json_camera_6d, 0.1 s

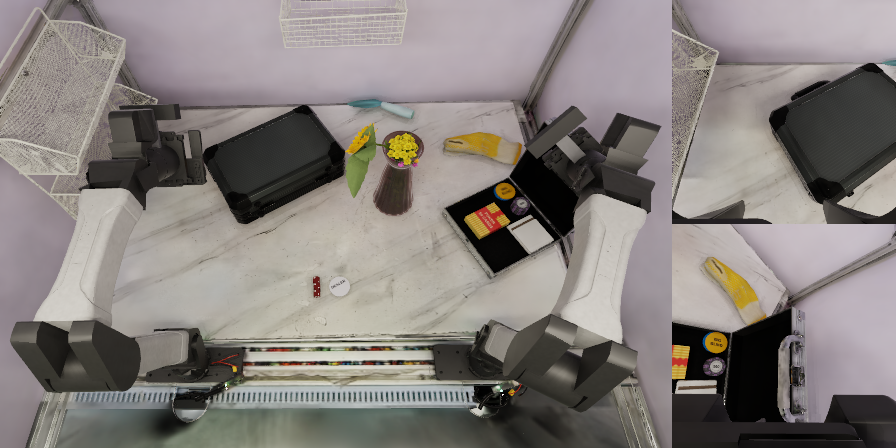R 474 -100 750, 24 -37 90, 65 -63 -44, 28. L -311 -102 813, -1 -33 94, 100 -3 0, 74. Camera 887, -2 -48 -88
{"right": {"position": [0.474, -0.100, 0.750], "rotation": [-0.722, -0.686, -0.088, 0.647, -0.626, -0.436], "gripper": 0.028}, "left": {"position": [-0.311, -0.102, 0.813], "rotation": [-0.026, -0.944, -0.329, 1.000, -0.028, 0.001], "gripper": 0.074}}

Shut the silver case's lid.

{"right": {"position": [0.473, -0.097, 0.751], "rotation": [-0.715, -0.694, -0.086, 0.656, -0.624, -0.425], "gripper": 0.028}, "left": {"position": [-0.311, -0.102, 0.814], "rotation": [-0.027, -0.945, -0.327, 1.000, -0.029, 0.002], "gripper": 0.074}}
